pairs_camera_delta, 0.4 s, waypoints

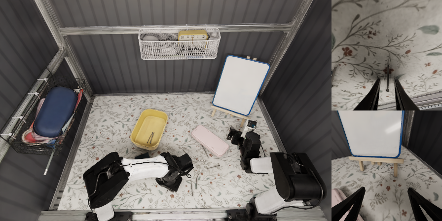R 396 106 926, 18 -50 85, 97 25 -6, 90. L 18 355 834, 3 63 78, 88 35 -32, 28. Camera 890, -2 -62 -78

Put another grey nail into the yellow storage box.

R: position x=+0 y=+0 z=+0 | L: position x=-1 y=+5 z=+3 rotation rx=-0.6 ry=-0.6 rz=+0.5 grip=-3
